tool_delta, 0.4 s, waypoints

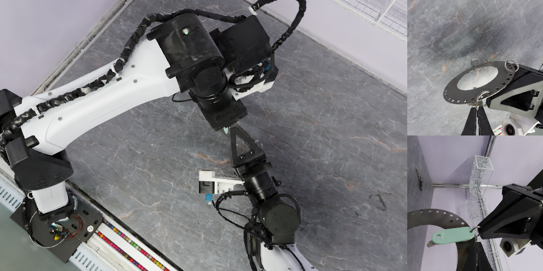R 65 593 173, -41 -22 88, 2 -97 -24, 2. L 45 568 198, 26 96 -9, 44 -20 -88, 2. Camera 769, 0 96 27, 100 0 0

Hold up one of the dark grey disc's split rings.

R501486501507501503498 L500508492499500502498
